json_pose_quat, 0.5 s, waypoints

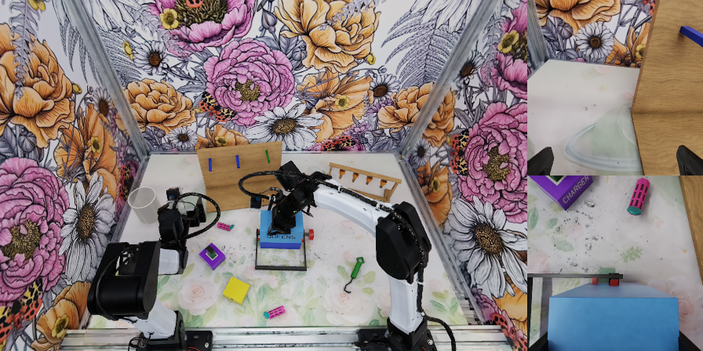R 325 36 112, 2 51 -86, 100 -3 0, 76. L 397 319 120, 97 6 -24, 8 -99 7, 93. Camera -134 67 880, 65 -1 -76, -1 -100 0
{"right": {"position": [0.325, 0.036, 0.112], "rotation": [0.182, -0.691, -0.673, -0.190], "gripper": 0.076}, "left": {"position": [0.397, 0.319, 0.120], "rotation": [0.006, 0.786, 0.053, 0.616], "gripper": 0.093}}

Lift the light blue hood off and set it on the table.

{"right": {"position": [0.323, 0.030, 0.148], "rotation": [0.180, -0.693, -0.672, -0.188], "gripper": 0.066}, "left": {"position": [0.397, 0.319, 0.121]}}
